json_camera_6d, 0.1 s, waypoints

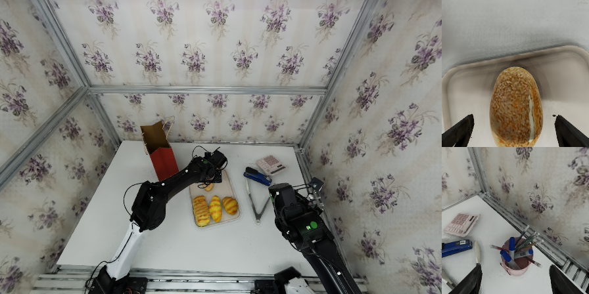R 291 180 650, 63 -13 77, 70 52 -49, 70. L -66 157 970, -7 27 96, 100 -1 8, 81. Camera 873, 1 -68 -73
{"right": {"position": [0.291, 0.180, 0.650], "rotation": [0.337, -0.841, -0.422, 0.699, 0.524, -0.486], "gripper": 0.070}, "left": {"position": [-0.066, 0.157, 0.970], "rotation": [-0.032, -0.962, 0.271, 0.997, -0.012, 0.075], "gripper": 0.081}}

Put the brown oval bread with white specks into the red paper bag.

{"right": {"position": [0.291, 0.180, 0.649], "rotation": [0.336, -0.847, -0.411, 0.705, 0.516, -0.487], "gripper": 0.070}, "left": {"position": [-0.064, 0.165, 0.995], "rotation": [-0.022, -0.956, 0.291, 0.999, -0.008, 0.050], "gripper": 0.081}}
